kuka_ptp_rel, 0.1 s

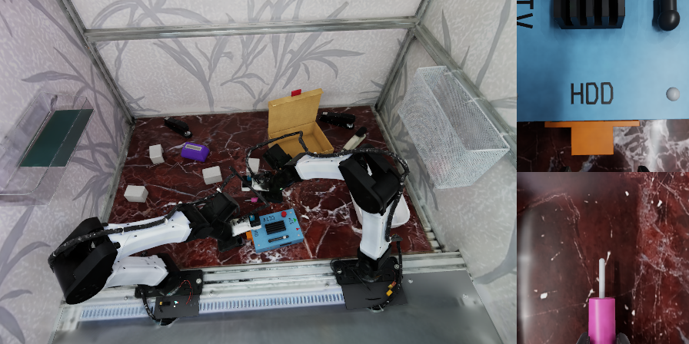R joints 39 109 64 -23 -25 -46, 267 11 28, -1 55 -84, 100 0 -1, 14. L joints -51 68 27 -24 13 25, 120 84 36, 8 -47 -88, -99 -17 1, 39. Camera -199 32 872, 57 -2 -82, -6 -100 -2

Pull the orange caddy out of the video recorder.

R: PTP_REL {A1 -3.51, A2 -3.32, A3 -2.06, A4 -3.38, A5 -0.95, A6 -5.35}
R: GRIP(0.0)
L: PTP_REL {A1 -0.39, A2 1.12, A3 0.35, A4 0.53, A5 -0.15, A6 -0.30}
L: GRIP(39.7)
